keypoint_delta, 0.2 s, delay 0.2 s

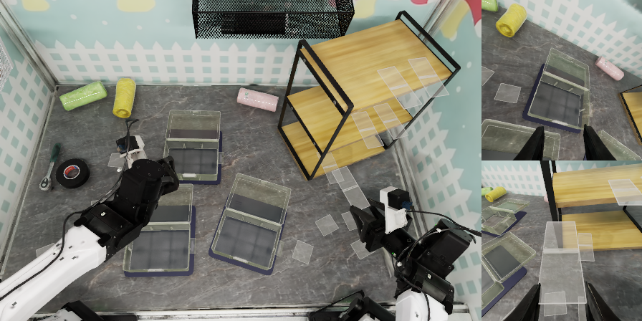R 315 695 255, -39 39 84, 92 9 38, 43. L -158 679 350, 8 53 84, 89 -41 18, 41. Camera 863, 4 88 47, 100 -4 0

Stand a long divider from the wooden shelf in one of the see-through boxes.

R474534472513495504432493473 L536471495510507492527517487
